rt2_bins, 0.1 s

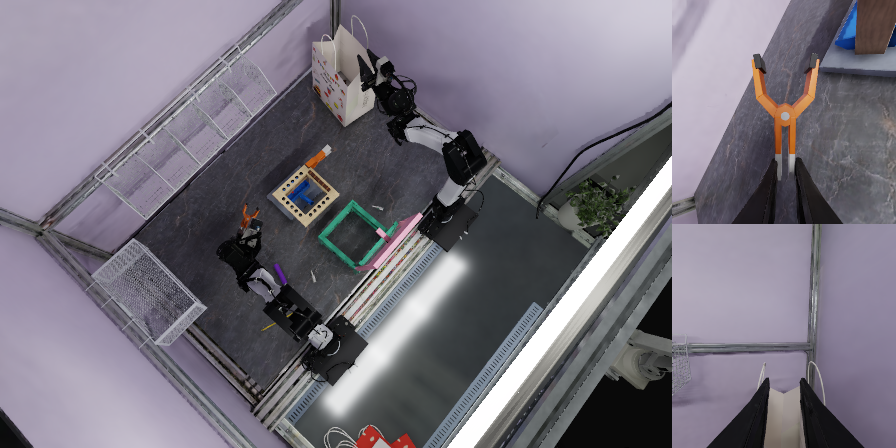R 479 -391 383, 89 -22 39, -25 -97 2, 30. L 461 230 84, 68 -44 -58, -73 -42 -54, 17. Camera -11 290 1498, 18 -20 -96, -74 -67 0

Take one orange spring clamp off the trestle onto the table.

0 128 128 128 128 128 128 170 123 131 125 129 149 141 255
